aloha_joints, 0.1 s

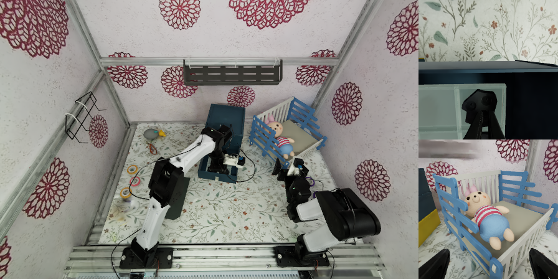R joints 6 90 9 78 15 2, 357 -311 143, 99 -15 -4, -15 -99 -1, 94. L joints -37 128 117 -73 15 64, 337 -7 105, -8 -27 -96, -98 20 2, 6. Camera -116 62 882, 64 -1 -77, -1 -100 0
[-0.645, 2.230, 2.037, -1.280, 0.267, 1.110, 0.06, 0.100, 1.574, 0.164, 1.359, 0.263, 0.035, 1.00]

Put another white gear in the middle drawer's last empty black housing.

[-0.650, 2.241, 2.062, -1.290, 0.250, 1.099, 0.00, 0.100, 1.574, 0.164, 1.359, 0.263, 0.035, 1.00]
